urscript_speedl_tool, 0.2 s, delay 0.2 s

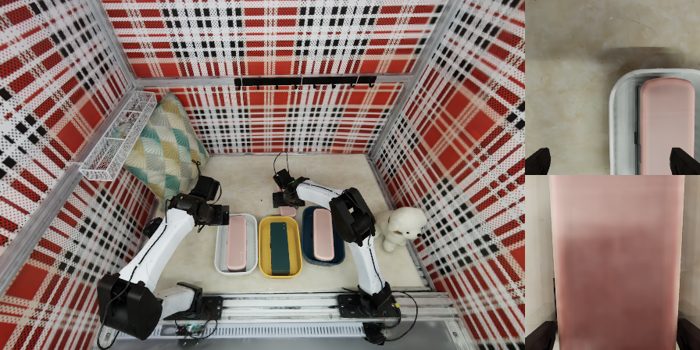R 106 873 546, -2 94 34, 100 0 7, 87. L -192 718 383, 1 94 35, 100 -1 2, 87. Camera 888, -1 77 64, 100 1 0

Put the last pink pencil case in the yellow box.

speedl(in_tool([0.003, 0.001, 0.002, -0.03, -0.02, -0.01]), a=5) # right
rq_move(83) # right
speedl(in_tool([0.000, 0.000, 0.000, 0.00, 0.00, 0.00]), a=5) # left
rq_move(0) # left
